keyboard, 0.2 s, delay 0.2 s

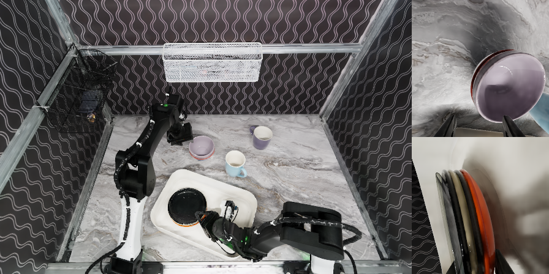R -27 855 295, -67 44 59, 33 90 -30, 30. L -88 770 589, 28 94 17, 95 -30 9, 48. Camera 894, 0 78 62, 100 0 0

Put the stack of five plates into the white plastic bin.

R> d3 f1 s1 z17 L> d6 f20 w2 k2 x1
